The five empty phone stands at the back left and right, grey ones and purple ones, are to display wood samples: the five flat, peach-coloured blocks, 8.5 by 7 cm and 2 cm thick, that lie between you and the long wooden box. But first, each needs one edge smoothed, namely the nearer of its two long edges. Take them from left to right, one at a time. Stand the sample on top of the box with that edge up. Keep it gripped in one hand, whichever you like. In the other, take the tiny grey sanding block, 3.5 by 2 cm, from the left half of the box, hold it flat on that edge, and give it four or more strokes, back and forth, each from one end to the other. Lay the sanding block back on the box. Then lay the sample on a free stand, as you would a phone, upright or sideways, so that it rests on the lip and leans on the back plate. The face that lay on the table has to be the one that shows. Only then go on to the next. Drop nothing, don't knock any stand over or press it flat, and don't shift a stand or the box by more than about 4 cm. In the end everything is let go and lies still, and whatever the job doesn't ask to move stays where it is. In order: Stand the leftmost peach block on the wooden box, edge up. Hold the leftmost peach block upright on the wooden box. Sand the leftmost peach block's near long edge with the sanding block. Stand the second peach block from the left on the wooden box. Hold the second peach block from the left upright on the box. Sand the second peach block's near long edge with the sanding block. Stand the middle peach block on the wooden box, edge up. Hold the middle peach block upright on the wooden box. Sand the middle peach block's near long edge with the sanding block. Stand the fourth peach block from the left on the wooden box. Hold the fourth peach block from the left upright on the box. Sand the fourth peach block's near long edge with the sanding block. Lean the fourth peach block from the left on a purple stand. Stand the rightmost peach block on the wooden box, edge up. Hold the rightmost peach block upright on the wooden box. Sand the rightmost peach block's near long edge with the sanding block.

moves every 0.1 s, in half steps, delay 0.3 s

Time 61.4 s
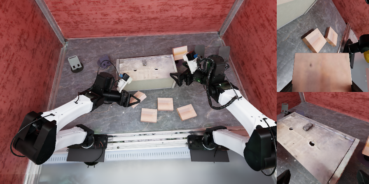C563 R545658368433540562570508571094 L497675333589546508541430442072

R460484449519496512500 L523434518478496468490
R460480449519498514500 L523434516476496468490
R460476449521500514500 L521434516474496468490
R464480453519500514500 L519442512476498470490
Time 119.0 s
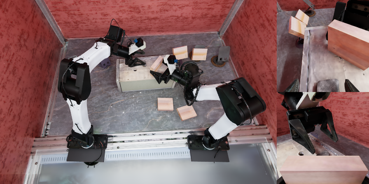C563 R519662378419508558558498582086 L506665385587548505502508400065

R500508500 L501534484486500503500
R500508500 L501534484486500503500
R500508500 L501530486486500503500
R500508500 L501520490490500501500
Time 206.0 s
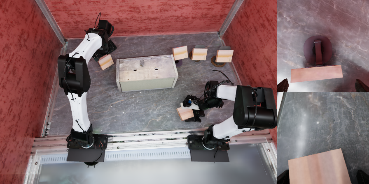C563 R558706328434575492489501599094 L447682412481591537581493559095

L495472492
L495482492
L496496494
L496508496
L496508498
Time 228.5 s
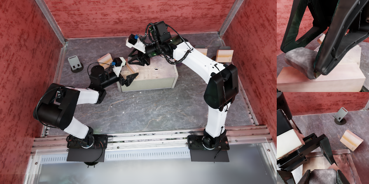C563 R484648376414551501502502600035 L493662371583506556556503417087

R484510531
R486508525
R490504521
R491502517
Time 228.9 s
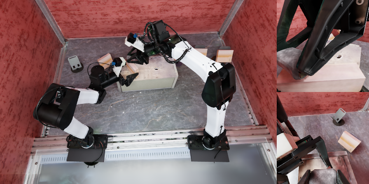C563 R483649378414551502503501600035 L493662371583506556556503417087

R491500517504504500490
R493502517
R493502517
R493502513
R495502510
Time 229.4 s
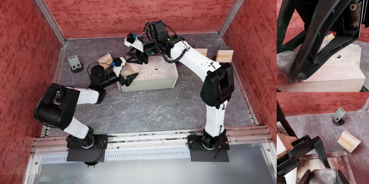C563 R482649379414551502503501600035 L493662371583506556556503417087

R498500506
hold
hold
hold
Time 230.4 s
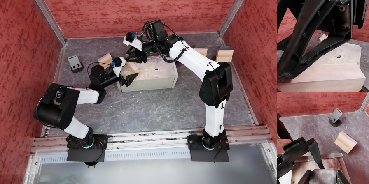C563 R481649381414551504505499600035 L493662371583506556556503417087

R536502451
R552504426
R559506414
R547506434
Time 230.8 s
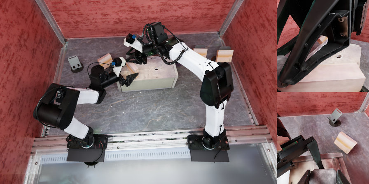C563 R481651381413550505505498600035 L493662371583506556556503417087

R545514433496500496500
R548522432494500496500
R529526460492500493500
R502528498489500491500
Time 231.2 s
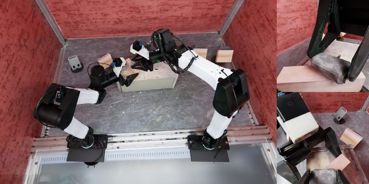C563 R488651371413549506505497600035 L493662371583506556556504417087

R477528532489500491500
R468528550491500491500
R468528550491500491500
R468528550491500491500
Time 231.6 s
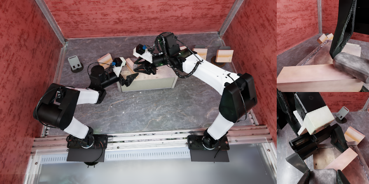C563 R490650368413548506505496600035 L493662371583506556556503417087

R470518546492500493500
R472510544494500494500
R504506498496500496500
R531502458
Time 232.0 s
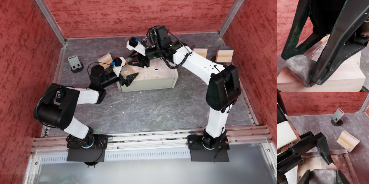C563 R483651378413548505505497600035 L493662371582506556556502417087

R543502439498500498500
R554502424
R556506422
R545506435
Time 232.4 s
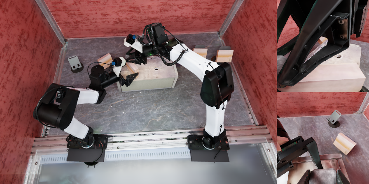C563 R482651380413548506505497600035 L493662371582506556556502417087

R547514434496498494500
R550522432494498494500
R529526460493498491500
R504530496491498491500
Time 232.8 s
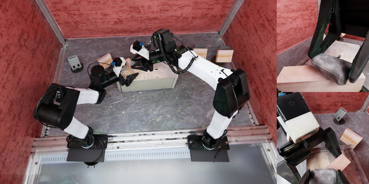C563 R488651371413548506505497600035 L493662371583506556556503417087

R479528532491498491500
R468528548493500491500
R468528552493500491500
R470526550493500491500
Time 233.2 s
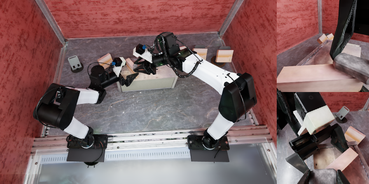C563 R490651368413548505505497600035 L493662371583506556556502417087

R470518548494500494500
R472508544496500494500
R504504500
R531502458498500496500
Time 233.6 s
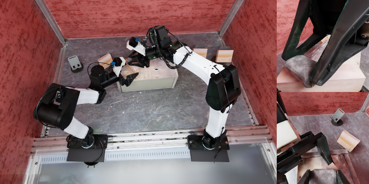C563 R483651378413548505505498600035 L493662371582506556556502417087

R543502439
R554500422
R556502420
R545504435
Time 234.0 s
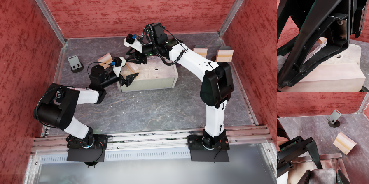C563 R482651380413549506505497600035 L493662371582506556556502417087

R547512434
R548520432496498496500
R527522460494498494500
R502526496491498491500
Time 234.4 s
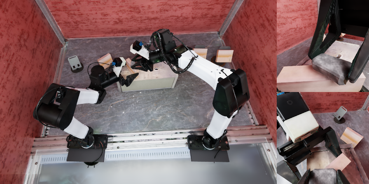C563 R488651371413549506506498600035 L493662371583506556556503417087

R477526532493498491500
R468524548492498493500
R468524550492498493500
R468524550492500493500
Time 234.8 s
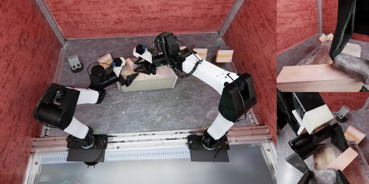C563 R491651367413549506505498600035 L493662371583506556556503417087

R470522550495500492500
R472518546495500492500
R484518529495500492500
R501502508494500494500 L500494500
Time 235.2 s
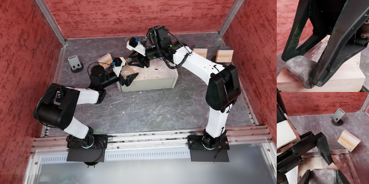C563 R483651378413548505505498600035 L493662371583506556556502417087

R512488495494498494500 L500488500
R515480493496498496500 L500484500
R514476495 L500482500
R515486491 L500478500
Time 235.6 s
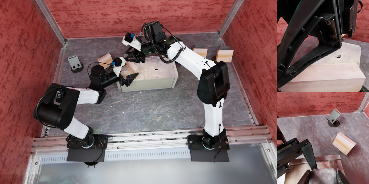C563 R479652384413550505505499600035 L493662371582506556556502417087

R515488491 L502476500
R515488493 L502474502
R514488495 L502472502
R516490497 L502470502506500498490
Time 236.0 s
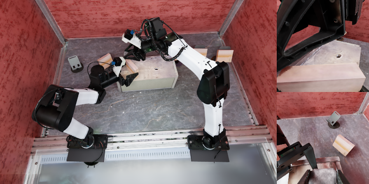C563 R479647383413550505505499600035 L492662371582508557557501418087

R516496497 L502470502508500499490
R516504497 L502470502508500499490
R514508497 L504470502508502499490
R512510497 L504470502510502499490
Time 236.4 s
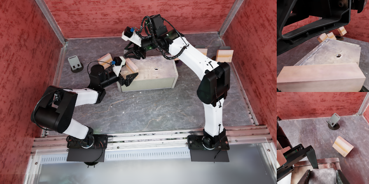C563 R480644383413550505505498600035 L492662371582509557557500418087

R512508497 L504470502510502499490
R512508499 L504470502510502497490
R510506499 L504472502510502497490
R506504496 L502474502510502497490
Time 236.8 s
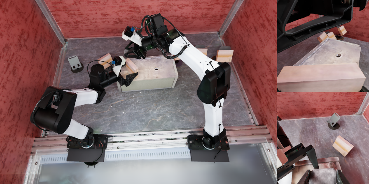C563 R480643383414550505505499600035 L492662371582510557557499418087

R500502496 L502474502510502497490
R498500496 L502476502510502497490
L502476502510502497490
L502476502510502497490
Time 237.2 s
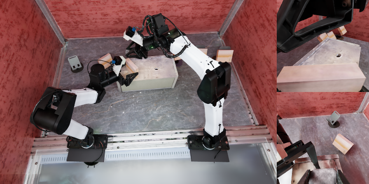C563 R482644383414551504505500600035 L492662371582510557557499418087

L502476502510500497490
L502476502510500497490
L504476502510500497490
L502478502510500497490
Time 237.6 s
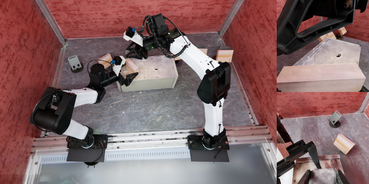C563 R482644383414551503504500600035 L492662371582510556557498418087

L502478500510500499490
L502478502510500499490
L502478502510500499490
L502480500510500499490
L502484500508500499490
L502488500506500498490
L500494500
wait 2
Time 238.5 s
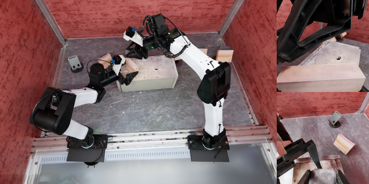C563 R482644383414551503504500600035 L492660371582508557557500418087

hold
hold
R521498512504496502500
R542494523506492506500
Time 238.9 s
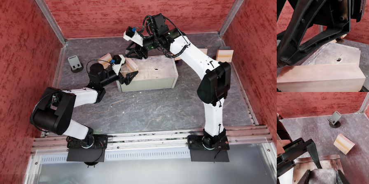C563 R482644383414551503504500600035 L492659371582507557557501418087

R564512531506494506500
R576534530504498506500
R567548517502500504500
R554558500500502502500
R545542494506504504500
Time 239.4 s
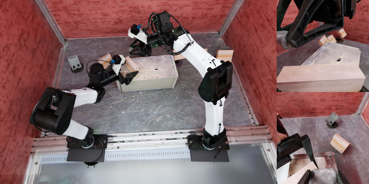C563 R487644387413549504503498600035 L492659371582507557557501418087

R543532491510508505500
R537532495512510503500 L498476500
R528536498512510501500 L498452500
R518516503512508501500 L498454500
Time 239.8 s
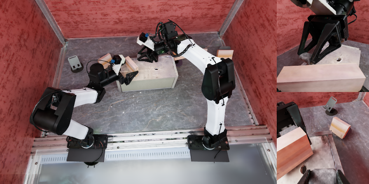C563 R496661389414551503506505600035 L492659371582507557557501418087

R514512505512508501500 L473466508492486503490
R509506509512506501500 L447494514479474508490
R512512505510506501500 L420514522471462512490
R512516503506506498500 L405522529471454512490
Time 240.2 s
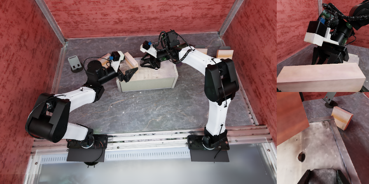C563 R500669387415552504508505600035 L492651371582503557557504418087

R512514501502506498500 L403538530467452511490
R514514499500506496500 L403550530465452511490
R514514497498506496500 L432546521471464510490
R514514497498506496527 L430538521475464508490
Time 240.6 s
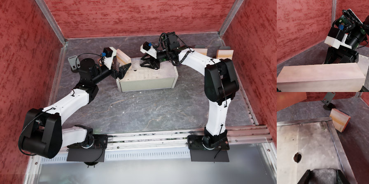C563 R499670388413549507508500600035 L481647373570509571571501429087

R514514497496506494527 L426534520475462508490
R514512497498506494517 L408530525475454508490
R512506497498506496500 L400528526475450508490
R512482497498506496500 L400530524475450508490
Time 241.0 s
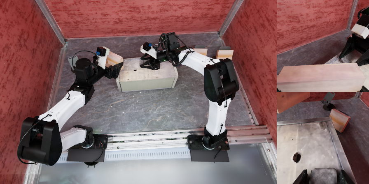C563 R499671388413549507508499600053 L470652377555521581583498444087

R510460499498504496500 L398534522473450508490
R512430497 L402534520475450506490
R512402499 L406534519475452506490
R510396499 L427534514478462504490
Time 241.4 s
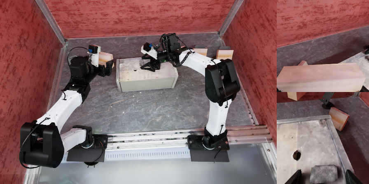C563 R500671388414550509510499600061 L456654381533530589594499465087

R523394494506498504534 L423538516478460504490
R535404487504496502534 L414540517476456504490
R527428488502496502518 L404540519476450504490
R513444487504494504500 L400538518476446504490
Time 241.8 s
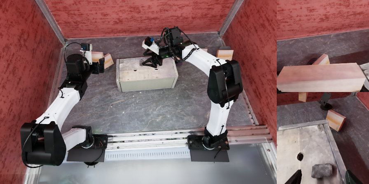C563 R503662389415552510512501599069 L443656384513538592599502486087

R497460484504492506500 L400540516478444504490
R493466485504492506500 L401542514478444504490
R491466487506492506500 L401546514478444504490
R491464489506492506500 L403546512478446504490
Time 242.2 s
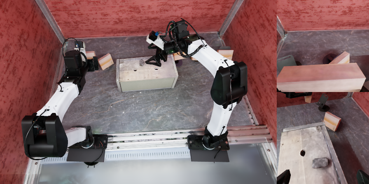C563 R508656389416554512515501599094 L431660388491546589600505507087

R491464491505492508500 L429536504484458503490
R491468493506494506500 L442540503486466503490
R492480493504496504500 L450542502488470501490
R496494496 L451544506488472501490
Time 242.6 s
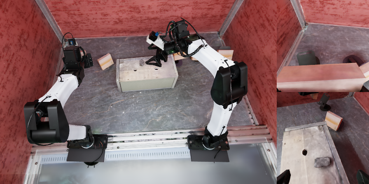C563 R508656388416554510514502599094 L419664392472551581596510527087

L459544507492478499490
R500506502 L469536508496484500490
R500506502 L477530508498488498490
R500506502 L481526507500490498490
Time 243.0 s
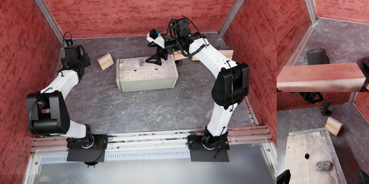C563 R507651388414551510511500599094 L412669393460555573591515539087

R500506502 L484528505498492498490
R500506502 L484530503498492498490
R500506502 L484536503496492498490
R500506502 L486540501496492498490
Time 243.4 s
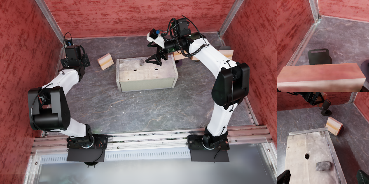C563 R507651388414551510511500599094 L410672395458555572590515542087

R500504502 L486540499494492498490
R500504502 L488536495494492498490
R502504502 L489532491494492498490
R502504502 L489532489494492498490
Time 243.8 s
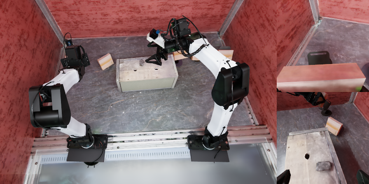C563 R507651388414551510511500599094 L409673397457554572589514542087

R500504502 L489532489494494498490
R500504502 L489532489492494497490
R500504502 L491532489492494497490
R500504502 L495526490494496498490
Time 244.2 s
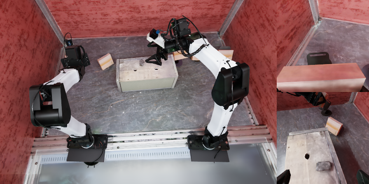C563 R507651388414551510511500599094 L409673397457553573589514543087

R500504502 L499516492
R500504502 L498506496
R500504502
R500504502
